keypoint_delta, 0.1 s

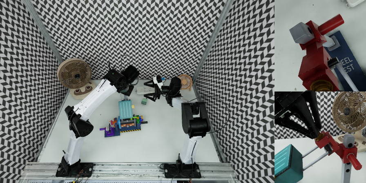R 48 616 523, -100 0 5, 5 0 100, 92. L -86 600 514, -7 83 55, 89 30 -33, 21. Camera 871, -1 77 64, 100 1 0

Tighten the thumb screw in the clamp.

R500500500500500495500500504 L500501499489501497511495507
